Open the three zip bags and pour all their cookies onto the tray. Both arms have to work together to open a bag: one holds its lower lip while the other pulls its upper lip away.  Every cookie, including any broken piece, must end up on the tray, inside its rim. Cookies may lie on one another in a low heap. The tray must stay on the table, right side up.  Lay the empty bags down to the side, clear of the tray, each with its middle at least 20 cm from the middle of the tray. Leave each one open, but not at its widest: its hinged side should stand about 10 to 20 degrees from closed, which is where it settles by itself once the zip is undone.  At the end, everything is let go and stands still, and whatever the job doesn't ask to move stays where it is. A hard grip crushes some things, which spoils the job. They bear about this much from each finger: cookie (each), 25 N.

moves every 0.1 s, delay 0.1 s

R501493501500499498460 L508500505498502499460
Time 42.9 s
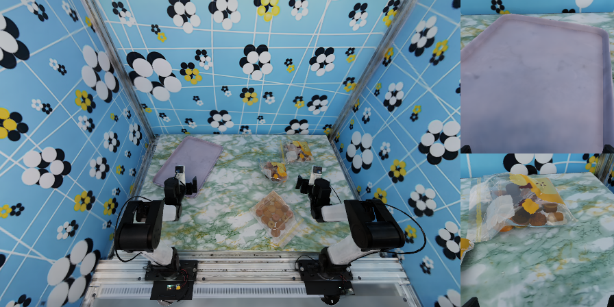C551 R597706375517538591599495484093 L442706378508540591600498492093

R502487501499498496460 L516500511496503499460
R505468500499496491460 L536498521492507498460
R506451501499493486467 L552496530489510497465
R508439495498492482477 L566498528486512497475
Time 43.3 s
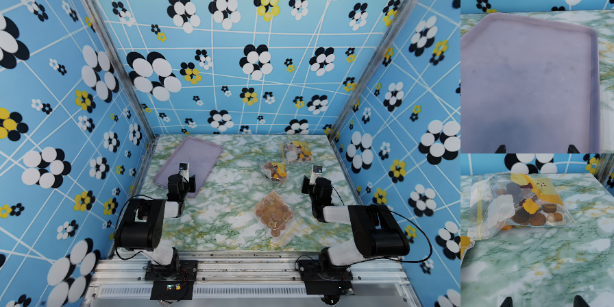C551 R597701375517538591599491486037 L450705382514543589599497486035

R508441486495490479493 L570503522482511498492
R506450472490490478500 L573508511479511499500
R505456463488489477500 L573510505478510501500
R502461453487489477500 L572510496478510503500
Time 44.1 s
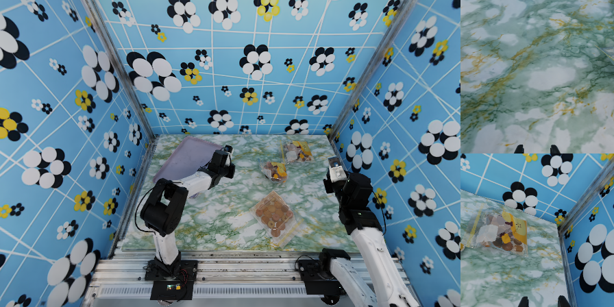C551 R601661357516531594590455499022 L499700390539563567590488459019

R493497450488492485500 L564508464482509509500
R493507471489494491500 L559508457482508511500
R496509485491496495500 L556508453483508512500
R497506493495497497500 L551508446484508513500
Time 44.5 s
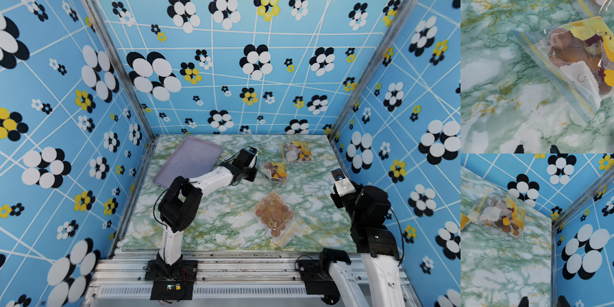C551 R600656340515535592581442509022 L528699379543575549584487447019

R498499496499498498500 L547509442485508514500
R499495498 L541510437486508515500
R499494498 L537509434487508516500
R499493499 L529509430489507517500
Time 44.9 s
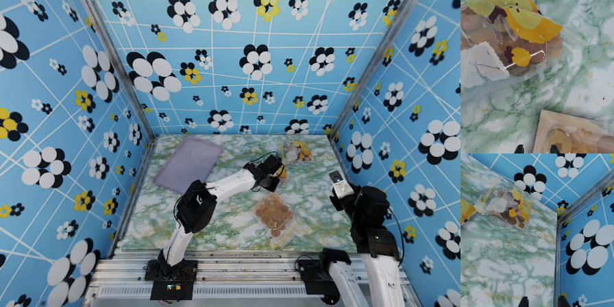C551 R600658339514539591580441513022 L549699361542584534577488437019

R500493499 L524508427490507517500
R500495500 L517509424491508518500
R500498500 L512508424492508519500
L504511428494507519500
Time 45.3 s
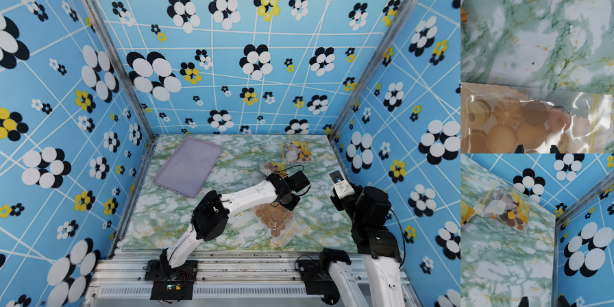C551 R600657339513537592580441513022 L563698336536591522569491428019

L498513432495506519500
L492520450497504517500
L491524468498502514500
L489523487499499511500
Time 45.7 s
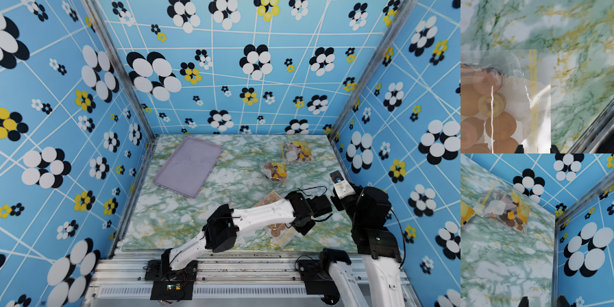C551 R600657339513537592580441512022 L568700314526595515561496421019

L490518501500497508500
L492512505501497505500
L493507505501498504500
L493507504501498504500
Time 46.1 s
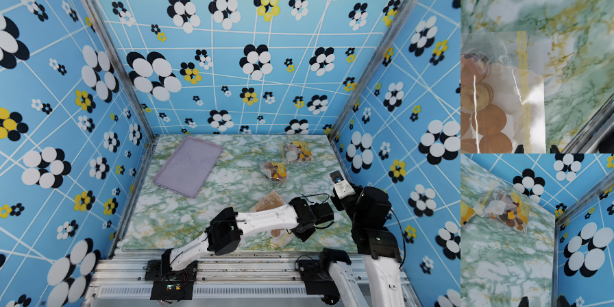C551 R600657339513537592580441512022 L567704311522597514560498420019

L493506504501498504500
L493506504501498504500
L493506504501498504500
L493506503500498504500
L494506502500498503500
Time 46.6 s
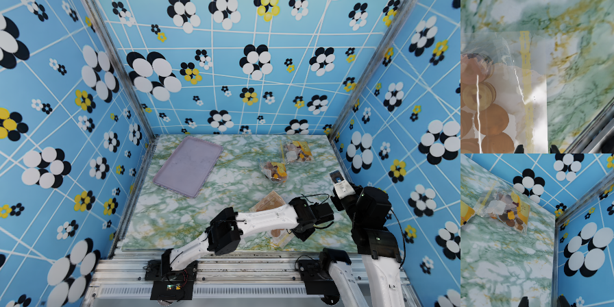C551 R600657339513537592580441512022 L566705311521597515561499421019

L496504502
L498501501
L498501501
hold
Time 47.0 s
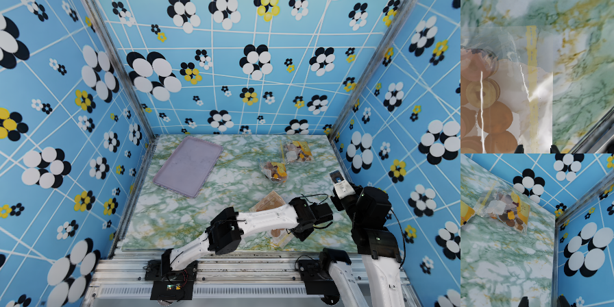C551 R600657339513537592580441512022 L565706312518597515562501422019

hold
hold
hold
hold
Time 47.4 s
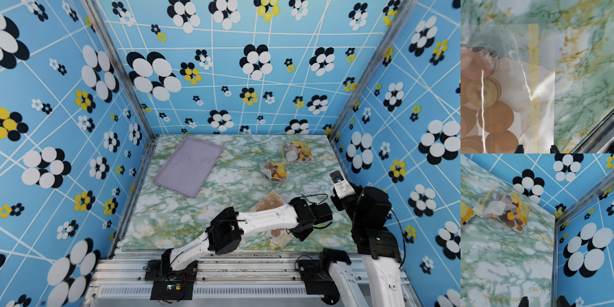C551 R600656339513537592580441512022 L565706312518597515562501422019

hold
L501498500
L502498500
L502498500
L502498500
L501498500
L503505500
L504512500
L505521501
L505526501500499500500
L506525502
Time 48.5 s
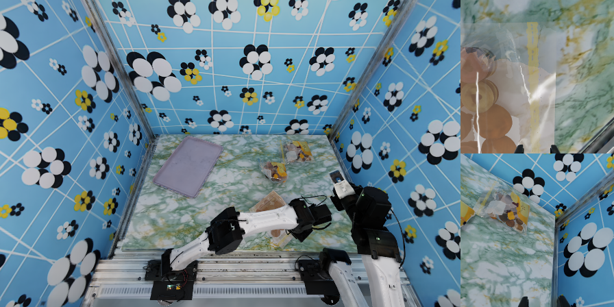C551 R600657339513537592580441512022 L565709312518597515562501422019

L506522502
L505519502
L504516503
L504515503
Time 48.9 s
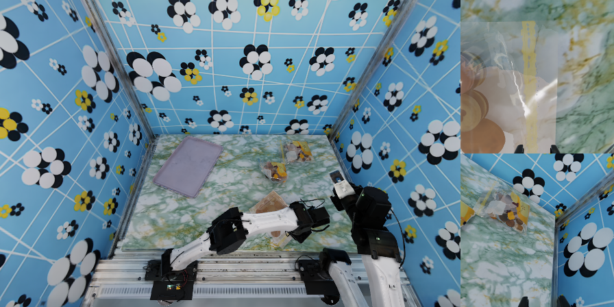C551 R600657339513537592580441512022 L566715312518597515562501422019

L503515503
L502516502
L501513501
L501512501
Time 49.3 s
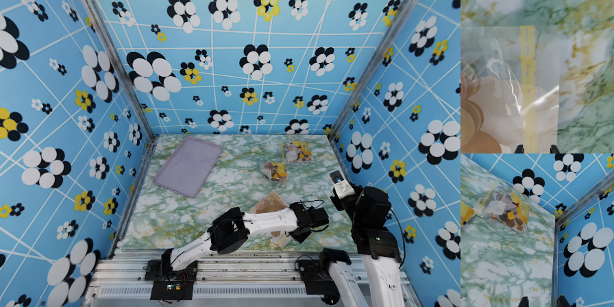C551 R600657339513537592580441512022 L567717313519597515563500422019

L501511501
L501510501
L500509501
L499509501
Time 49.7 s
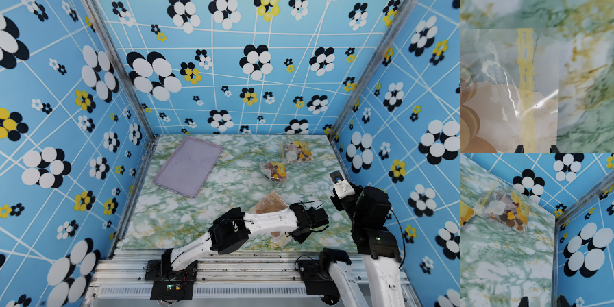C551 R600657339513537592580441512022 L568719313519597516563500422019

L499509501
L498509501
L498509500
L498508500
L497507500
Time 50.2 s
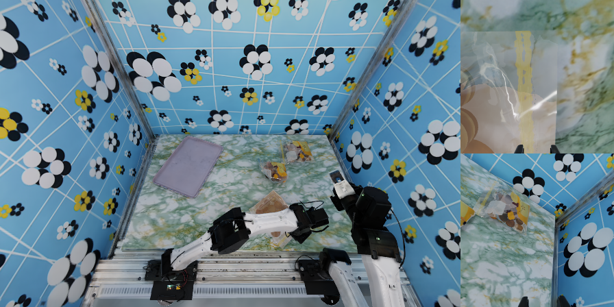C551 R600657339513537592580441512022 L568719313520597516563500422019

L497506500
L496505500
L496505500
L496504500
L496504500
L496504500
L496504500
L497504500
L497504500
L497504500
L497504500
L497504500
L497504500
L497504500499500502480
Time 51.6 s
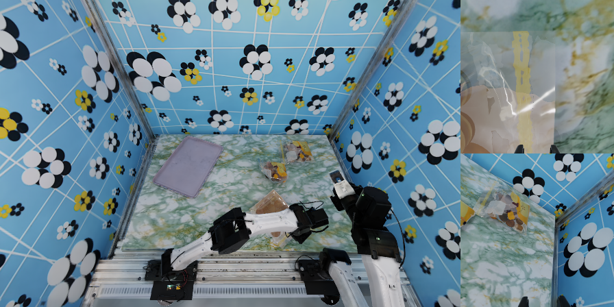C551 R600657339513537592580441512022 L568720313520597516563500422019

L497504500499499502480
L499501500499500501495
hold
hold
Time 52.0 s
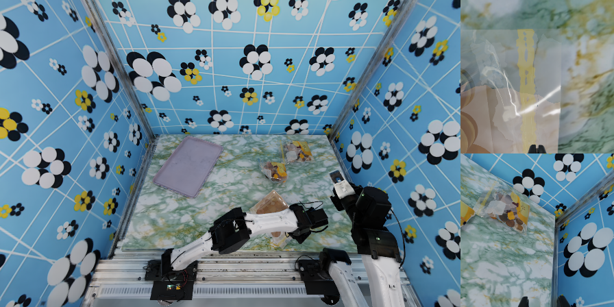C551 R600657339513537592580441512022 L568721314519597516563500422002

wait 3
L500499499
L500497499
L496489501499500500498
L493481503498500499498
L481469510496500497498
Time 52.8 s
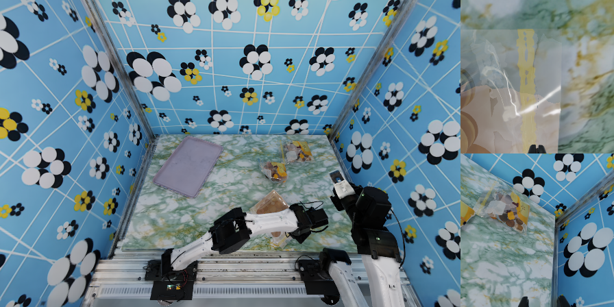C551 R600657339513537592580441512022 L568721314519597516563501422002

L469458517494500496498
L454448525493500494498
L450442529493501492498
R498500502500498499500 L454435529494503487498
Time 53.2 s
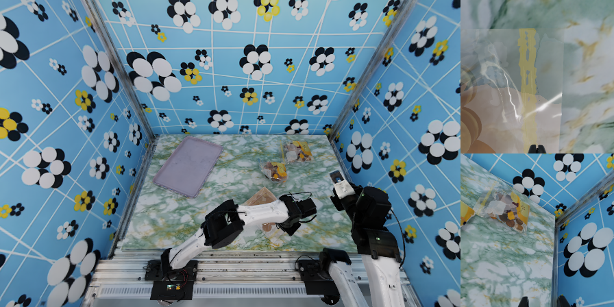C551 R600657339513537592580441512022 L558719320515598512565499424002

R496501504499497498500 L461429527496505483498
R484506516499490493500 L462430528498506482498
R473510527499484488500 L462432530499507482498
R455517536500476481500 L460438532499507482498
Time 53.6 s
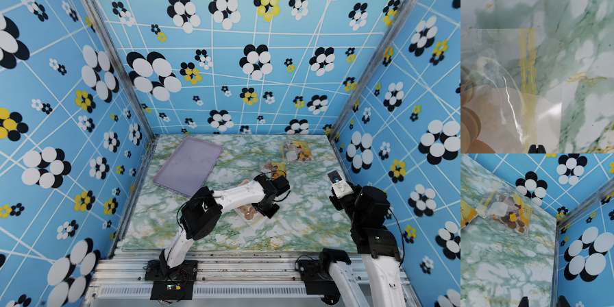C551 R597658341509537592577438517022 L536709332518598501569488428002

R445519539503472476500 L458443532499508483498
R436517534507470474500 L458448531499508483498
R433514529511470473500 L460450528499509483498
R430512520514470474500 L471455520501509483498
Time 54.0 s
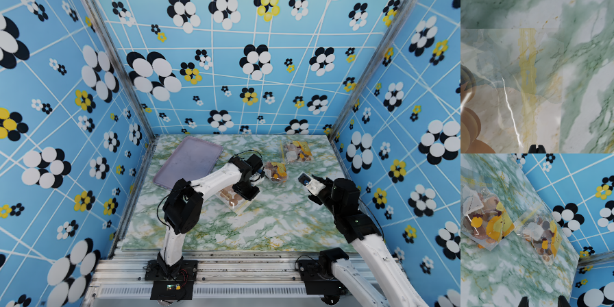C551 R577668351486541590551425542022 L518702346526596494569477431002

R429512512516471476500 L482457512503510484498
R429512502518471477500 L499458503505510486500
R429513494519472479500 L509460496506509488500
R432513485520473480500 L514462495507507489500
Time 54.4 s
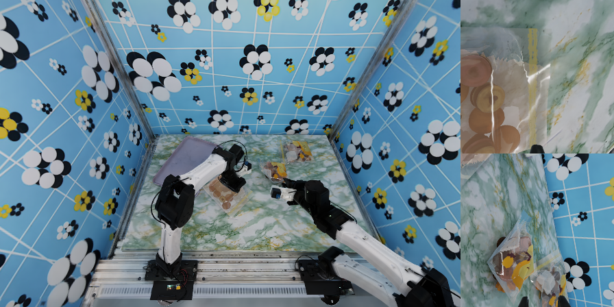C551 R555678353467541585518414549022 L507700353531595490567471432000

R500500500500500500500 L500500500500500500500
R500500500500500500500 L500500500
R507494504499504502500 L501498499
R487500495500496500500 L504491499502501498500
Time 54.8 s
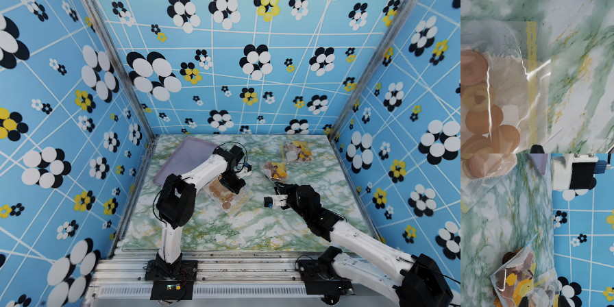C551 R546683350459539582501410543022 L506703352529595486567470432000

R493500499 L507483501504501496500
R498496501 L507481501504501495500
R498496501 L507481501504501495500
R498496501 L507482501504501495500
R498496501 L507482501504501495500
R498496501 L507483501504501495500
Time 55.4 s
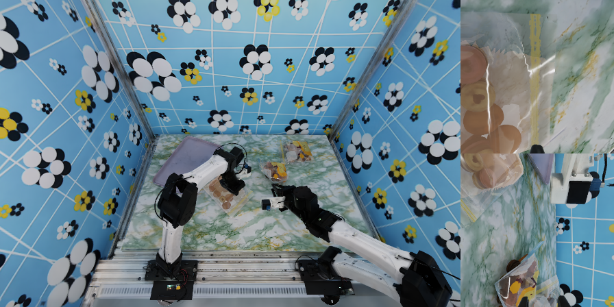C551 R544684349457541581499410544022 L506704351527595485567470432000

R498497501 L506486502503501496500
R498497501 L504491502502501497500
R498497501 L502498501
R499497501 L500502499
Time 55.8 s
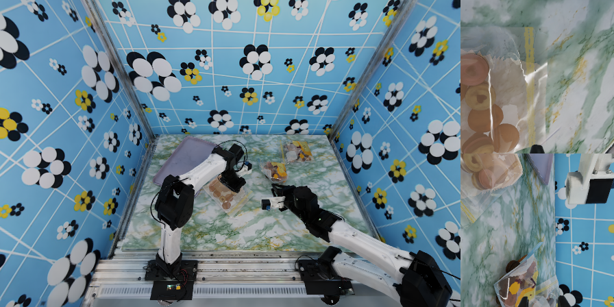C551 R544683349457540581499410544022 L507700352531594489566470431000

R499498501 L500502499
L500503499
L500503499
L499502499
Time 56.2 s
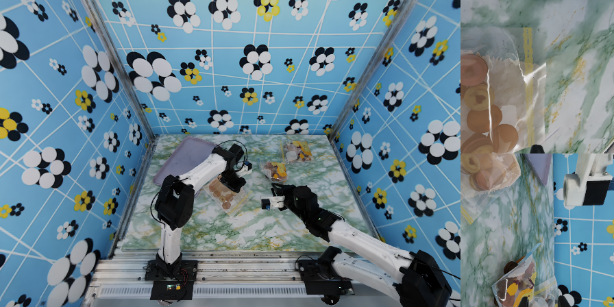C551 R544683350457540581499410544022 L507699352532594489566470431000

L499502499
L499502499
L500502497503500502520
L501502495506500504520
L504499490515500507513
L506495490523499508500
L506495494526496507500
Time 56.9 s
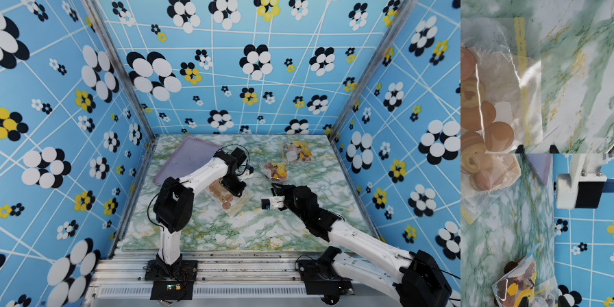C551 R544683350457540581499410544022 L508701349528595490565473429019

L506496503526494505500
L504501513520492503500
L502505517514493502500
L500504517509493501500
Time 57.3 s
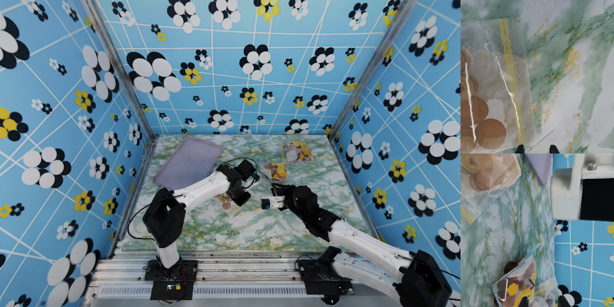C551 R544683350457540581499410544022 L511700342523597511564493423019

L500501513507495501500
L500500511505496501500
L499500509504496501500
L499500508503496501500
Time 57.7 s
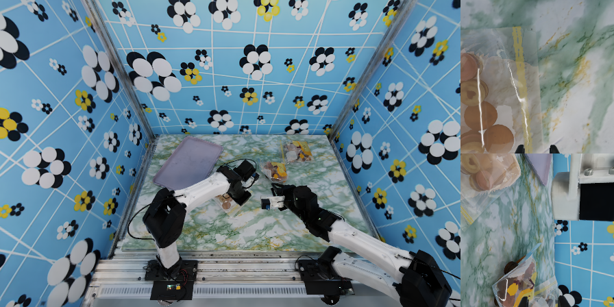C551 R544683350457540581499410544022 L511701344523596515565497424019

L499500507503496501500
L499501506503497500500
L500501505
L500501502
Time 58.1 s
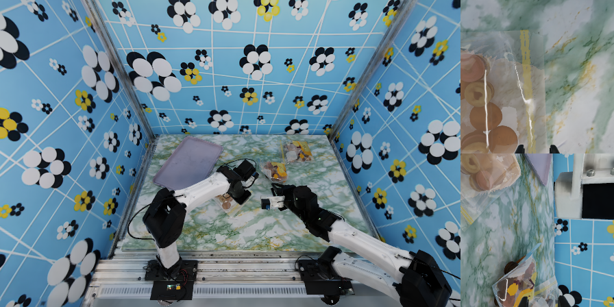C551 R544683350457540581499410544022 L510701346522596518567499426019

hold
hold
hold
hold
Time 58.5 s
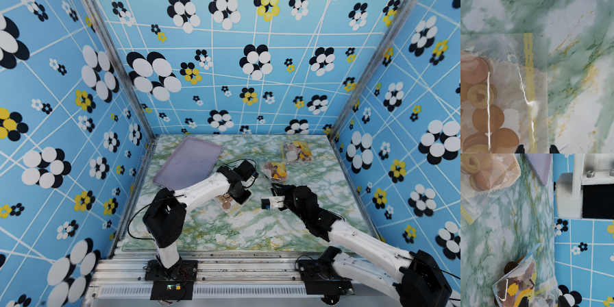C551 R544683350457540581499410544022 L510701346522596519568499427019

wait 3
L500506500499500501500
L500513501498499502500
L501526502497498503500
L502535503496497504500
L502540503495497504500
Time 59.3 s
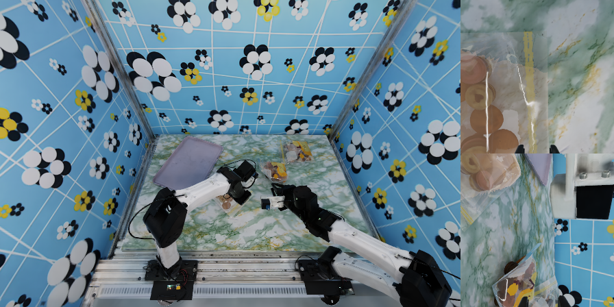C551 R544683350457540581499410544022 L510702346521596519568499427019

L502536504496498503500
L503528505
L505523504
L504521504
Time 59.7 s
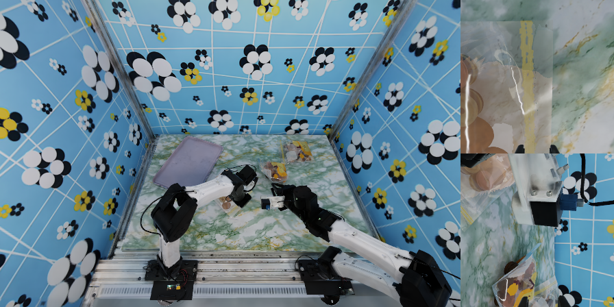C551 R544683350457540581499410544022 L511712347518597516570499428019

L503520503
L502517502
L502517501
L501517501
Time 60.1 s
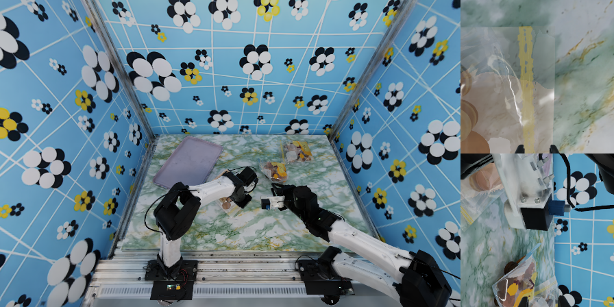C551 R544683350457540581499410544022 L512715348519597517570499428019

L501519501498499502500
L501518500498499503500
L500515499498500503500
L499512499
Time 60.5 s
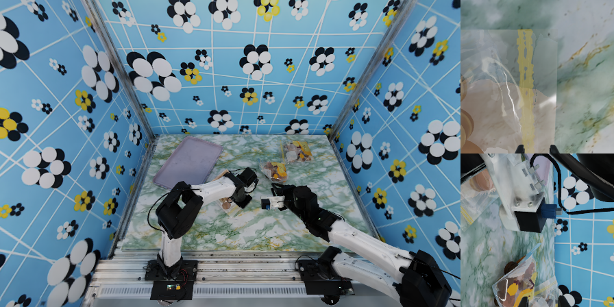C551 R544683350457540581499410544022 L512718348519597517570499429019

L498510500
L498510500
L498510500
L499508499
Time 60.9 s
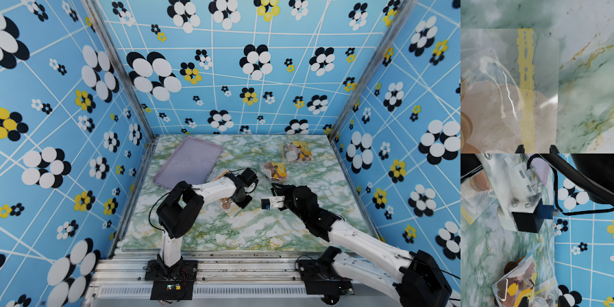C551 R544683350457540581499410544022 L512719348518597517570499429019

L499506499
L499505499
L498503500
L498503500
